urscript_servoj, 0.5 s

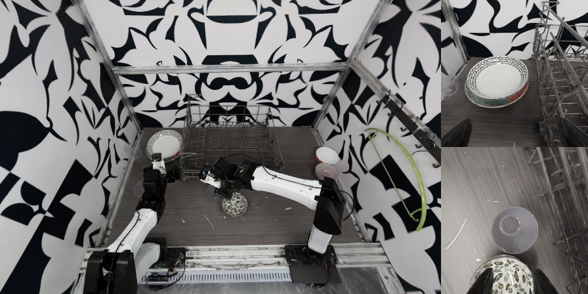R joints 59 104 88 -51 4 -13, 234 58 150, 26 30 -92, 92 -35 15, 36. L joints -1 57 21 22 -6 -2, 345 306 183, 96 5 -27, 6 -100 1, 87. Camera -129 63 888, 63 -1 -78, -2 -100 0
servoj([1.0383, 1.8108, 1.5349, -0.8889, 0.0675, -0.2300]) # right
rq_move(150) # right
servoj([-0.0175, 1.0011, 0.3681, 0.3901, -0.1056, -0.0359]) # left
rq_move(0) # left

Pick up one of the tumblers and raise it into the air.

servoj([1.0552, 1.8927, 1.6500, -0.9560, 0.0157, -0.2783]) # right
